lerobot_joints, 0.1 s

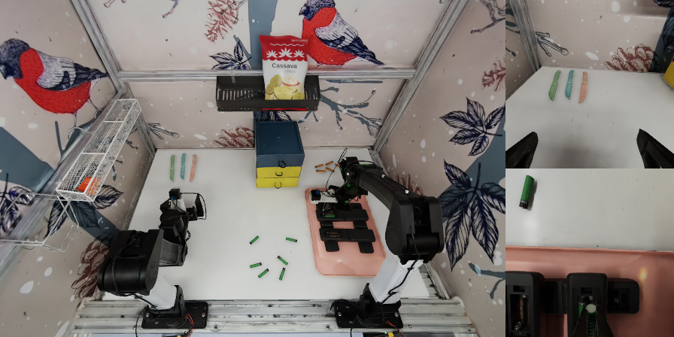R joints 4 105 77 -59 -20 -88, 342 -229 80, 1 35 -94, 100 1 2, 9. L joints 2 89 13 67 -2 -2, 371 318 120, 98 6 -18, 7 -100 2, 95. Camera -116 53 880, 64 1 -77, 0 -100 -1
{"right_j1.pos": 3.6, "right_j2.pos": 105.4, "right_j3.pos": 77.4, "right_j4.pos": -59.2, "right_j5.pos": -19.7, "right_j6.pos": -87.7, "right_grip.pos": 9, "left_j1.pos": 1.8, "left_j2.pos": 89.0, "left_j3.pos": 12.7, "left_j4.pos": 66.9, "left_j5.pos": -1.7, "left_j6.pos": -2.2, "left_grip.pos": 99}

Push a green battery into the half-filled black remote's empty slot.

{"right_j1.pos": 3.5, "right_j2.pos": 105.4, "right_j3.pos": 76.9, "right_j4.pos": -58.7, "right_j5.pos": -19.7, "right_j6.pos": -87.8, "right_grip.pos": 0, "left_j1.pos": 1.8, "left_j2.pos": 89.0, "left_j3.pos": 12.7, "left_j4.pos": 66.9, "left_j5.pos": -1.7, "left_j6.pos": -2.2, "left_grip.pos": 99}
